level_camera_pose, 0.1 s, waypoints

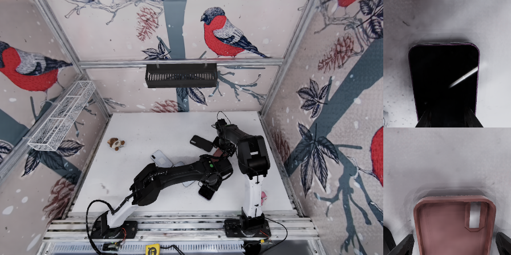R 184 867 539, 10 99 13, 79 0 -61, 93. L 92 845 327, 12 98 15, 83 -1 -56, 37. Camera 883, -1 76 64, 100 1 0
R546717385510599513579500439093 L523711332512598515583499444037

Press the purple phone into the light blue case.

L521717331508599514583501444036
